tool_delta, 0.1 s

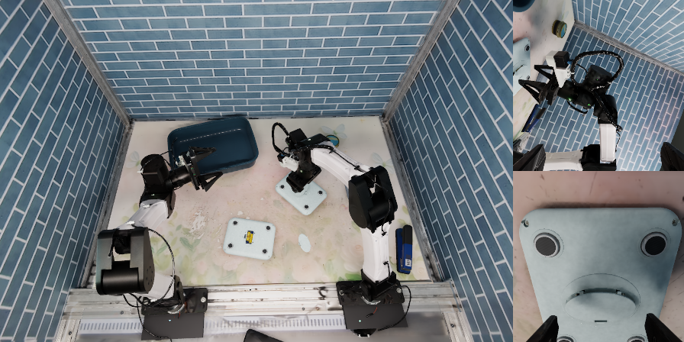R 154 925 496, -2 100 2, 71 0 71, 65. L -140 744 476, 88 7 46, -14 -91 39, 87. Camera 980, -1 86 51, 100 1 0

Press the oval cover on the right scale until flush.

R493499500500497500494 L500500500500500500501
